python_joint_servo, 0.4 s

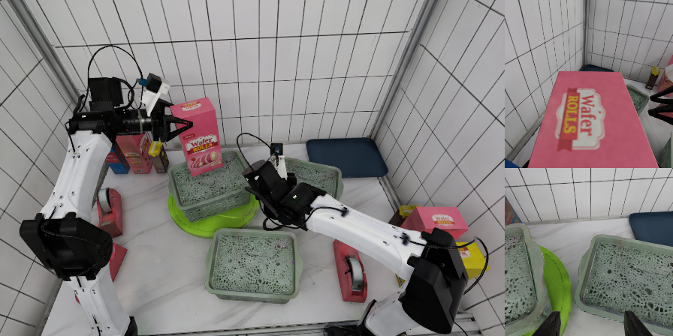R joints 45 89 74 -29 43 32, 370 -93 241, 85 -10 -51, -11 -99 1, 51. L joints -2 114 126 -46 64 29, 473 141 385, 33 -91 -25, -93 -36 5, 62. Camera -94 -15 818, 66 -2 -75, -6 -100 -2
right.servo_j([0.788, 1.557, 1.300, -0.505, 0.742, 0.566])
right.gripper.move(0.051)
left.servo_j([-0.034, 1.983, 2.195, -0.809, 1.110, 0.503])
left.gripper.move(0.062)

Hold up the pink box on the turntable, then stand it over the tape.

right.servo_j([0.784, 1.468, 1.231, -0.705, 0.960, 0.827])
right.gripper.move(0.058)
left.servo_j([-0.043, 1.953, 2.100, -0.727, 1.109, 0.503])
left.gripper.move(0.052)
